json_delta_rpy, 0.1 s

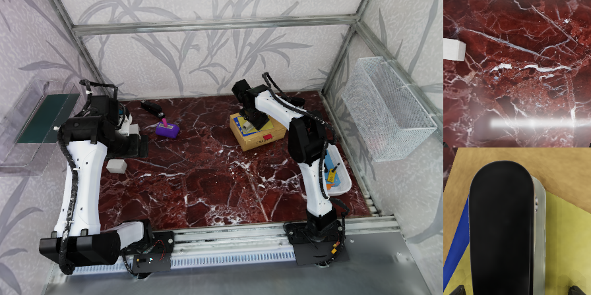R 466 -144 104, 38 -23 -89, -76 -63 -16, 69. L 222 304 268, 38 0 -92, -1 -100 -1, 93. Camera -199 32 872, 57 -2 -82, -6 -100 -2

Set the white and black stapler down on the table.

{"right": {"grip": 0.69}}
